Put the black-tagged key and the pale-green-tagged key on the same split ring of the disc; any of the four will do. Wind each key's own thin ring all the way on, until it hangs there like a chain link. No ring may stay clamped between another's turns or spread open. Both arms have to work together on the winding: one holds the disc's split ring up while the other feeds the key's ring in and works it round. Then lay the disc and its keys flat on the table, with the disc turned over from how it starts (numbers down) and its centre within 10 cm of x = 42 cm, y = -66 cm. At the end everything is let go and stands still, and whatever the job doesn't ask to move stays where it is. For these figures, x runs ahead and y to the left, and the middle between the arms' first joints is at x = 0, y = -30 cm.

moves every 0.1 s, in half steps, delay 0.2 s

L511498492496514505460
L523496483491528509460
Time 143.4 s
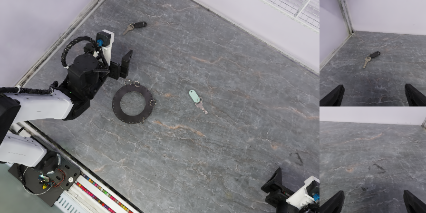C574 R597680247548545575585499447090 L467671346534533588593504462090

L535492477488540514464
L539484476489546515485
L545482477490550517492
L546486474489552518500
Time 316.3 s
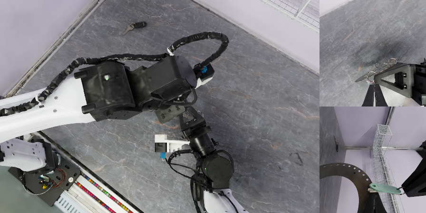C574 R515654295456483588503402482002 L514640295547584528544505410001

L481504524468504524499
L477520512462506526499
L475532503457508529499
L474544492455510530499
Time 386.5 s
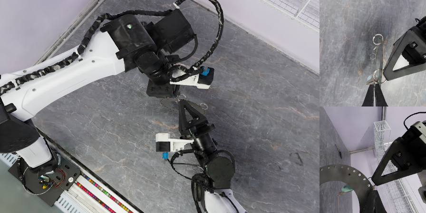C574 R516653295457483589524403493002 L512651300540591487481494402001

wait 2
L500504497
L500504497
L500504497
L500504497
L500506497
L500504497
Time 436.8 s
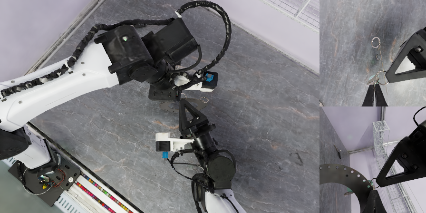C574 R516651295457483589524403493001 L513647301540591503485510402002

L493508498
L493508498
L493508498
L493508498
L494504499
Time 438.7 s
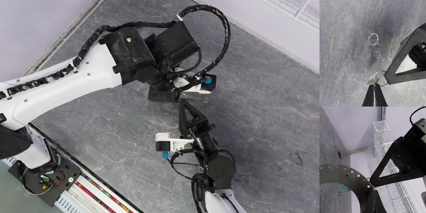C574 R516652295457483589524403493001 L512650300538593502485508402002

L502494499
L502496499
hold
hold
hold
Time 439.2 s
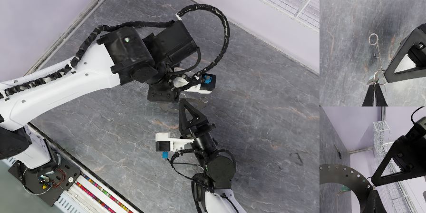C574 R516652295457483589524403493001 L512649300538592502485508402002

hold
hold
L502500499
L503500498
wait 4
L503496498
L505494496
L506488495
L508480494
L511472492
L514466492
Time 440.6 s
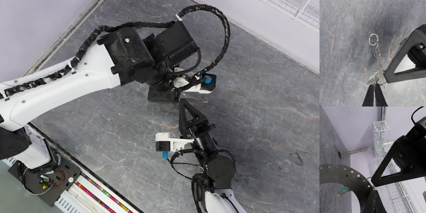C574 R516652295457483589524403493001 L512649300538592502486508401002

L512476493
R500512503493500500499 L512486496
R499518506490500500499 L513492498
R499518506490500500499 L516494498
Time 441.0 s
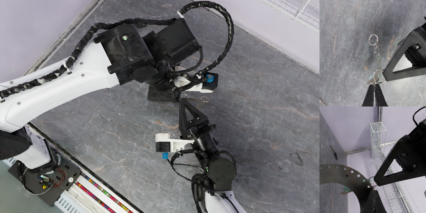C574 R516649295457480588524404489001 L512646299538593503486509401002

R501516504492500499499 L520492500
R500512503493500500499 L523490501
R500490497 L516500501
R499478496510500500499 L506512501
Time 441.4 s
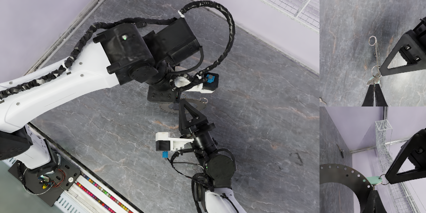C574 R516654296457487590524403497001 L513644299538592503486509401002

R499474496511500502499 L500516500
R499474496511500502499 L497510500
R501476494510500500499 L497504500
R500480497508500501499 L497502500
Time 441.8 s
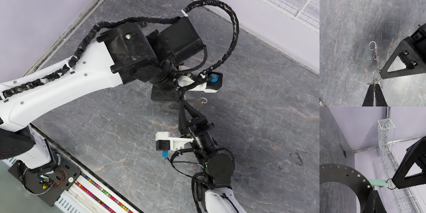C574 R516655296457488590524403498002 L515644299539592503485509402002

R500486497506500501499 L497502500
R500490497 L497502500
R500494500 L497502500
L497502500
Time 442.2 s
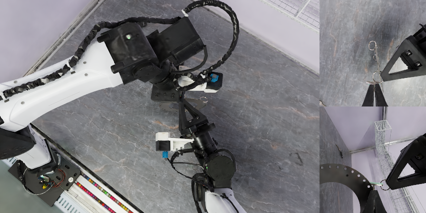C574 R516652296457485589524403495002 L515644299539592503485509401002

L497502500
L497502500
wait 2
L491504501499494496499
L486506505499486488499
L483502507501480482499
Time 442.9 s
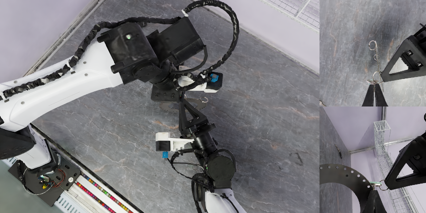C574 R516652296457484589524403494002 L515644299539592503485509401002

R502492499 L483488507502476476499
R504488499 L481486511501474474499
R504488499 L486488518503472473499
R502490499 L496490518503480478499
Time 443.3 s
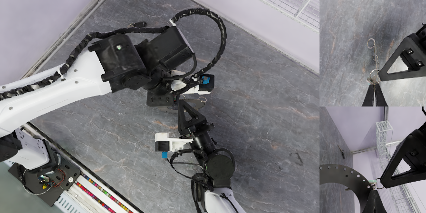C574 R515653296457486589524403496002 L512648298543590505493508401002

R502494499 L509486516506486481499
L513484515508492484499
R501506502 L511488512508494487499
R501506502 L507490510507496490499
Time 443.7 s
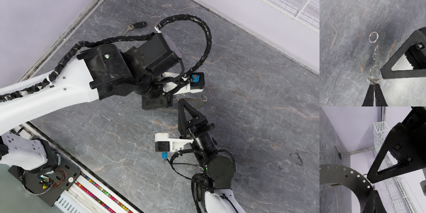C574 R515651295457483589524403494002 L510651298548588507502507400002

R501506502 L507488510507496490499
R501506502 L505484511507496490499
R501506502 L505480511509498491499
R500506500 L503478510509498491499
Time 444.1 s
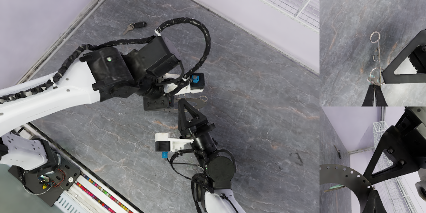C574 R515651295457483589524403493002 L510653298549587508504507400002

R500506500 L503476510509498491499
R498506501 L503476510509498491499
R500506500 L501476509509498491499
R500506500 L501480509507498492499
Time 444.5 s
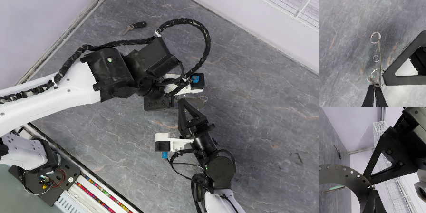C574 R515651295457483589524403493002 L510653299549587508504507400002

R500506500 L502488506505498496499
R498506501 L501498504
R500504500
hold
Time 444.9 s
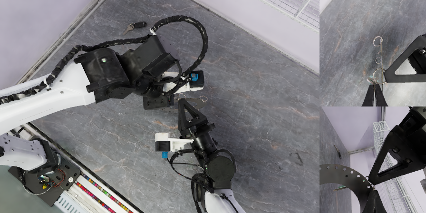C574 R515651295457483589524403494002 L511650299552585511505510401002

hold
hold
hold
hold
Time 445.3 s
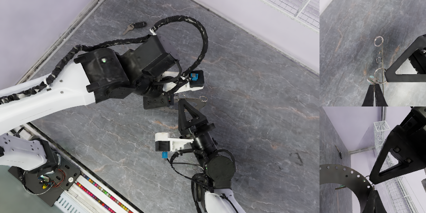C574 R515652295457484589524403494002 L511650300552585512505510401002

L503500498
L505500496
L505500496
L506498498
L506498498
L506498495
L506498495
L506498495
L506498498
L506498498
L506498498
L504500499
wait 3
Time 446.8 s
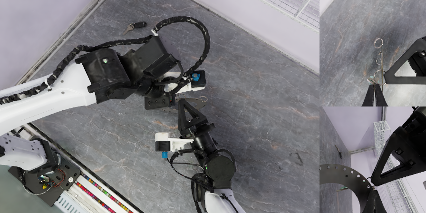C574 R515652295457484589524403494002 L511650300552584512506511401002

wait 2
L500500497
hold
L502500496
L504500495
L502500496
L502500496
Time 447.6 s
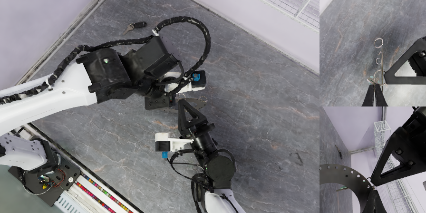C574 R515652295457484589524403494002 L511650299552585512506510401002

L502500496
L502500496
L502500496
L502500496
L502500496
L502500496
L502500496
L502500496
L502500496
hold
L502500496
L502498496
L502496496
L504494495
L504492495
L504490495
L502490493
L501492494
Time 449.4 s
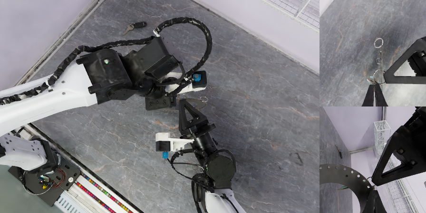C574 R516652295458484589524403494002 L512649299552585513506511401002

L501494494
L502496496
L502496496
L502496496
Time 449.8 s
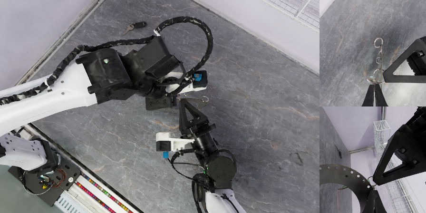C574 R516652295458484589524403494002 L512649299551585513506511401002

L502496496
L502498496
L500498497
hold
